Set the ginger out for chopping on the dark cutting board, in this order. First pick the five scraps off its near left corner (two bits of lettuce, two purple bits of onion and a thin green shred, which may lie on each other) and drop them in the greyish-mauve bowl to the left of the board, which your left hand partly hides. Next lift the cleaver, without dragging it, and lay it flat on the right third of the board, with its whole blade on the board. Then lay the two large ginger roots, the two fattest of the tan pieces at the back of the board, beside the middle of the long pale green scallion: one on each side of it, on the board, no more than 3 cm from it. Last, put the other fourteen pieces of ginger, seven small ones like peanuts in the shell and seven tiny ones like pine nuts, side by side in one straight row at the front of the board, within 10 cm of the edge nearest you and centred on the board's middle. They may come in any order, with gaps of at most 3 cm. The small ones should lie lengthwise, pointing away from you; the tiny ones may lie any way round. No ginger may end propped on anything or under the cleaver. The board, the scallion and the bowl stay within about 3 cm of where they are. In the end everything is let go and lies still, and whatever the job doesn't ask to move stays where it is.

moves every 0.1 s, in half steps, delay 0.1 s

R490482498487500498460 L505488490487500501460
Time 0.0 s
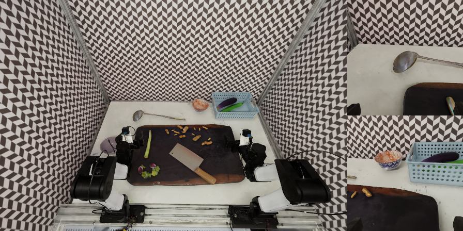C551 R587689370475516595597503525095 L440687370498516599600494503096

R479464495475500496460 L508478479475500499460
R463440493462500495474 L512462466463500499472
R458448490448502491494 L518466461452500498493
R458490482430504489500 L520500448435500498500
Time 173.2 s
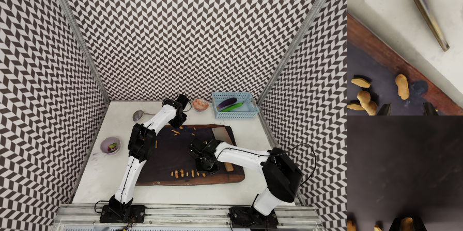C551 R543709321497600502600503504019 L510697391516594529563468570033

L512524507
R499488499 L510542505
R499480499 L507554502
R500480500 L507554499
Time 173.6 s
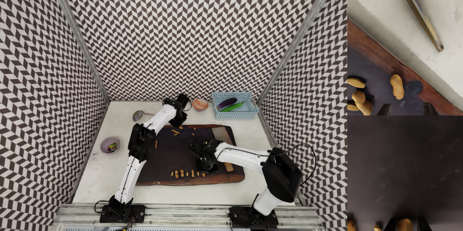C551 R543709321497600502600503504022 L510697392517594530563466570033

R499470501 L507546499
R497464503 L507536502
R497460503 L506536500
R497462503 L506536497
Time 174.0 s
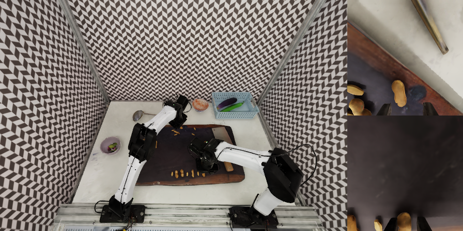C551 R543707320497600501600503504022 L510700393517594530562466570033

R499464501 L506536497
R500466500 L506534497
R500466500 L504536496
R500470500 L504536496
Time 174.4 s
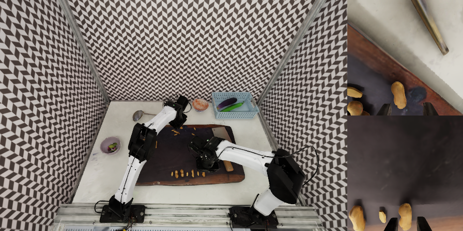C551 R543704321497600501600503504022 L510700393517594531562465570033

R500476500 L504534496
R500480500 L504532496
R499482501 L504532496
R497482503 L504530496
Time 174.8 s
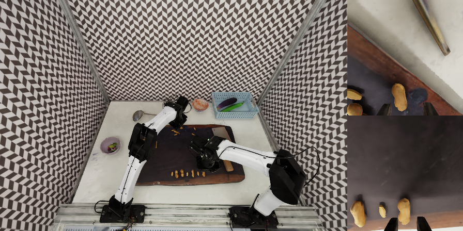C551 R544702320497600501600503504022 L511701393517594530562466570033

R496484504 L503522497
R497486503 L501508499
R499492501
L499496501
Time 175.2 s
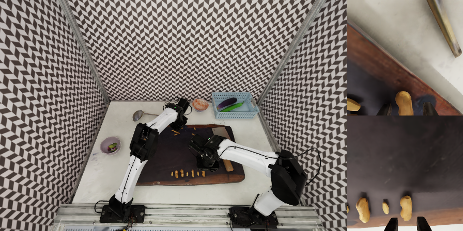C551 R543701321496600501600504504022 L511705392516594529563468571033

L499496501
L499496501
L499496501
L499496501
L499496501
L499496501
L499496501
L499496501
L499496501
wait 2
L500496500
hold
L500496500
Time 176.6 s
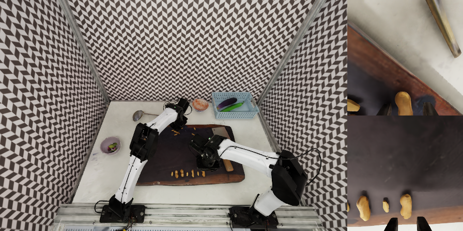C551 R543700320496600501600504504022 L511705392516594529563468571033

L500496500
L503496500
hold
L503496500499500499467
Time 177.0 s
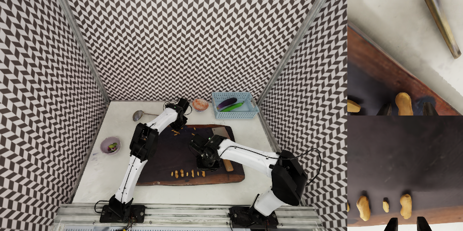C551 R543700320496600501600504504022 L511705392516594529563468571033

L503496500500500497467
L501496501500500497486
L501500499499500499487
L501500499499500499487
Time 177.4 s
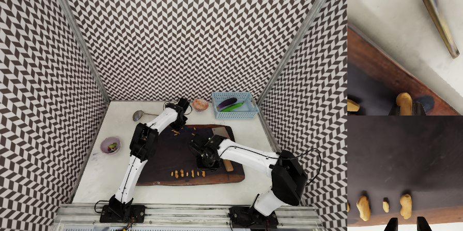C551 R543700320496600501600504504022 L511705393516594530563467571014

L501500499499500499487
R501494513500512500510 L501490499
R503486524500524500510 L501480499
R508482544500538500506 L500460500
R517482556499546499500 L501442501
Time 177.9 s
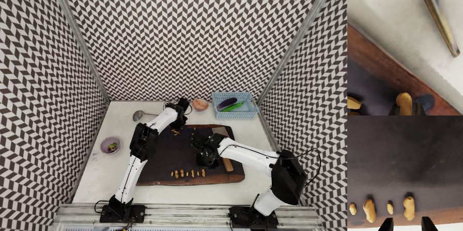C551 R542698323495600503600506497031 L511704392516594529563468571014

R522486562496550496500 L495446480500508503490
R524490560495550494500 L486462453495518510490
R521496552495544494500 L477476423494526514490
R521500543493540496500 L476474407495530515490
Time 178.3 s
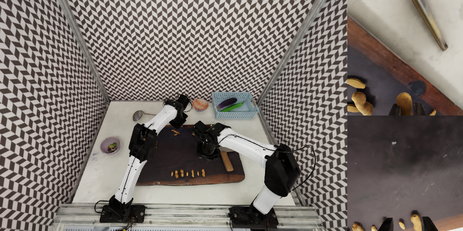C551 R542695335494600505596507473031 L510698390516595528565469569014

R520502536493536496500 L479470407498532513490
R520504536493536496500 L483470415502532511490
R517506536494536497500 L480478417502532511490
R517508536494534497500 L477484420502530511490
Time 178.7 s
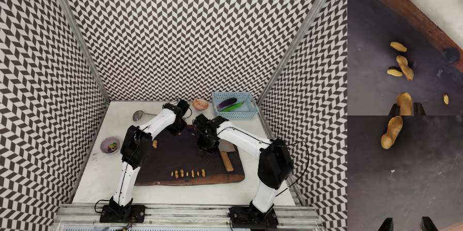C551 R543695343495600506589507455031 L506695374513597521576477561014

R517510536494534497500 L477488420502530511490
R516512537494534497500 L476490421504530510490
R516514537494534497500 L477492423504530510490
R516516537493536496500 L477494423504530510490
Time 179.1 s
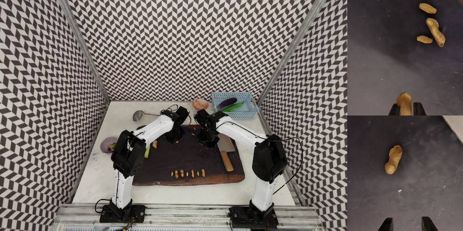C551 R544695350496600507580507441031 L503694360511598517584481551014

R516518537493536496500 L478498421502530511490
R516520537494536497500 L477500423502530511490
R516522529494534497500 L476504421502530511490
R516522523494532497500 L471508420501530510490
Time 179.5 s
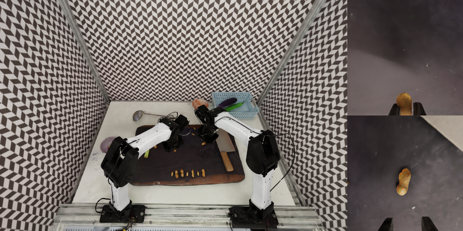C551 R545697358497600507569507428031 L500694346509599514591486538014

R513522520494530497500 L473510421500530511490
R511518512494522497500 L473514421500530511490
R510514502494514497500 L474516420500530511490
R509510495494506497500 L470520418498530510490
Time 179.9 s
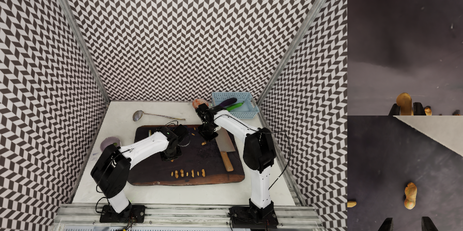C551 R545700362498600507559507419031 L496695333507599511596490525014

R507506493494504497500 L478512447501520507490
R507506493494502497500 L482514457501520507490
R507508493494502497500 L484518463501520507490
R507508493494502497500 L482522457500522508490
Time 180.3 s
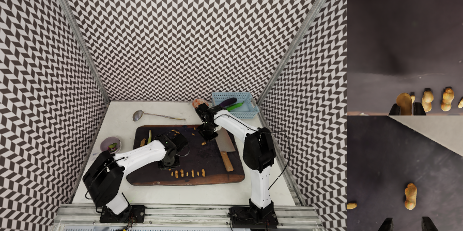C551 R545700362498600506557506418031 L494697323505600508599493515014

R506506495 L483516467500518506490
R503504494 L489518486501512504490
R500500497 L493522496503508503490
L494526497503506503490
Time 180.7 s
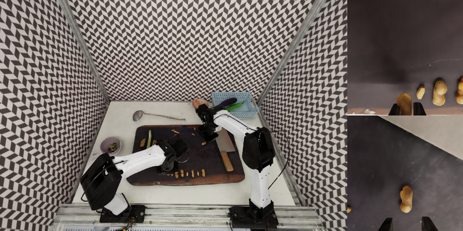C551 R546701361499600504557504418031 L492700319504600507600495509014

L493528498503506503490
L493528498501506504490
L493530498501504504490
L493532498501504504490
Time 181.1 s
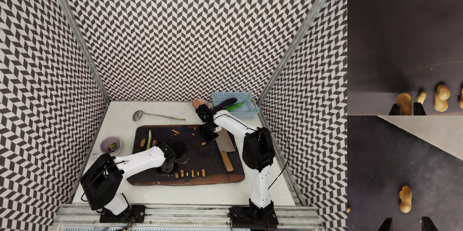C551 R546701361499600504556504418031 L492702318505600507600494508014

L492530497500504506490
L492524497500504506490
L493518498500504506490
L492516497500504506490
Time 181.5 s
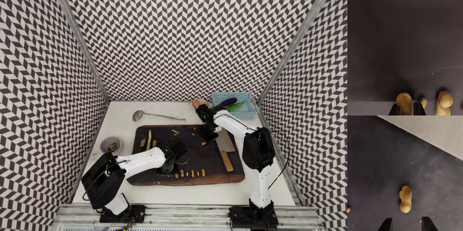C551 R546701361499600504556504418031 L493704319505600508600494508014

L489516497500504506490
L489514497500504506490
L490512495500504506490
L493508498
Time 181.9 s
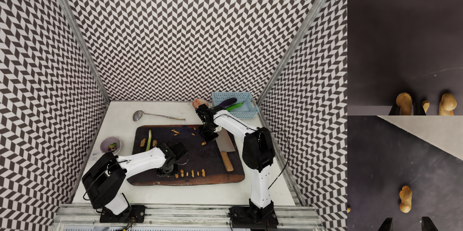C551 R546701361499600504556504418031 L492705318505600507600495507014

L493506498
L493506498
L493506498
R501514504500504500500 L493506498500500503514
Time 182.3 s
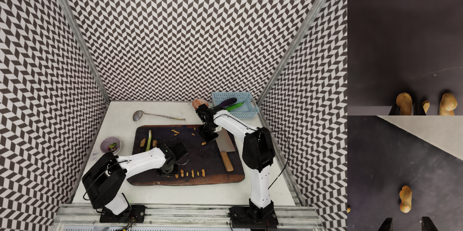C551 R546701361499600504556504418031 L492705318505600508600495506014

R501528507500510500500 L494506500500500503509
R501540507500508500500 L494506500500500503507
R501550504500506500500
R503548500 L504486502
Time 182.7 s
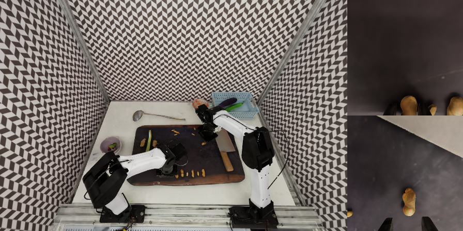C551 R545703362499600505554504416031 L491706318503600507600497505023

R504540502 L504478502
R503526503 L503468500
R503520503 L504460502
R503516500 L506456503
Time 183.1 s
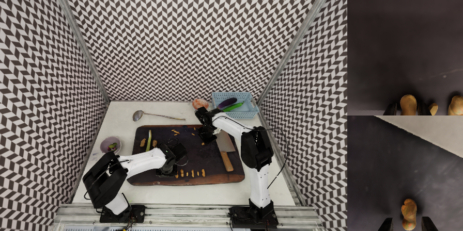C551 R545707362499600505554505416031 L491706318502600507600498505023

R504516499 L506456503
R504516496 L504456502
R506516497 L504456502
R504514496 L504456502
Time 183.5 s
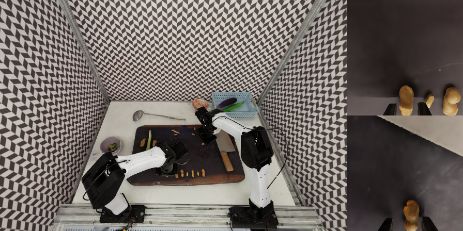C551 R545707362499600505553505416031 L491703318501600506600498505023

R503508497 L504462502
L504468502
L504472502
L507474502
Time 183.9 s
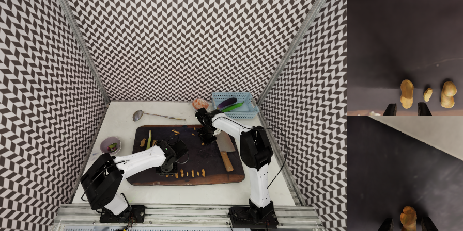C551 R546709362499600504553504415031 L490701318501600506600499505023

L508474503503498494500
L508474503503498494500
L508478503503498494500
L503488500
